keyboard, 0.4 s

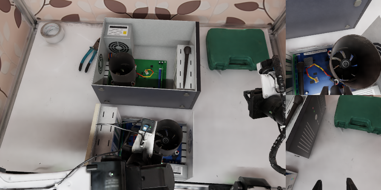R 299 599 269, -12 72 68, 99 1 16, 29. L 3 652 136, 27 72 64, 95 -8 -30, 17. Camera 857, -2 91 41, 100 2 0

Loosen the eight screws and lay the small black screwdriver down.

L> d1 f2 i1 e22 j1 x17
